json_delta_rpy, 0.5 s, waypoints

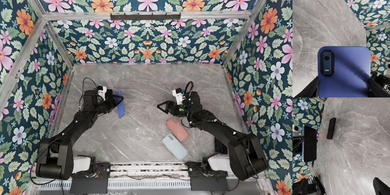R 296 -85 153, 38 79 -49, 20 -58 -79, 95. L 343 169 152, 58 -65 -48, 1 -58 81, 72. Camera -121 10 970, 51 0 -86, -1 -100 -1

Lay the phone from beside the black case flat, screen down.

{"right": {"position": {"x": -41.6, "y": -46.4, "z": -38.3}, "rotation": {"roll": -24.0, "pitch": 1.0, "yaw": 9.5}}, "left": {"position": {"x": -35.8, "y": 67.0, "z": -48.7}, "rotation": {"roll": 28.3, "pitch": 6.5, "yaw": 1.6}, "grip": 0.57}}
